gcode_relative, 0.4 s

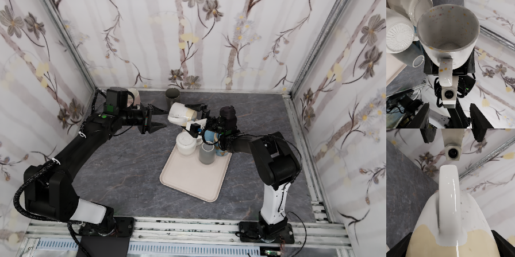R 405 15 206, 34 94 -4, 56 -17 81, 89. L 340 95 274, 30 -87 -40, 56 -18 81, 47. Camera -142 -36 921, 56 2 -83, 4 -100 0

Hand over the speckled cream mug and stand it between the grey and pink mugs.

T1 G91 G1 X0.0 Y0.0 Z0.0 A0.1 B0.2 C0.0 S48.2
T2 G91 G1 X0.2 Y0.1 Z0.4 A0.1 B-0.1 C0.0 S48.2
